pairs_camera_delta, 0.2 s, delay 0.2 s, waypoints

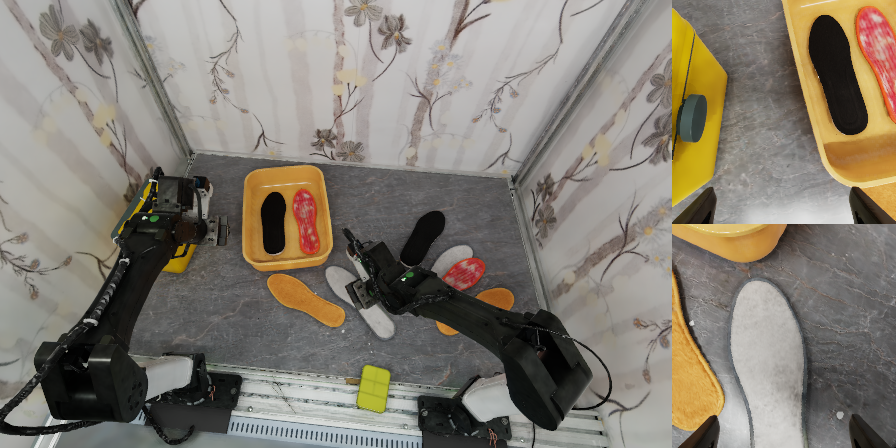R 71 153 877, -27 13 96, 84 -45 29, 79. L -302 12 834, 3 1 100, 100 7 -3, 82. Camera 892, 2 -57 -82

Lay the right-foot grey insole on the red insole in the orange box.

R: position x=+28 y=+36 z=-7 rotation rx=+1.1 ry=-5.6 rz=-2.9 grip=+4 | L: position x=+0 y=+0 z=+0 rotation rx=+0.0 ry=-0.3 rz=+0.2 grip=+1
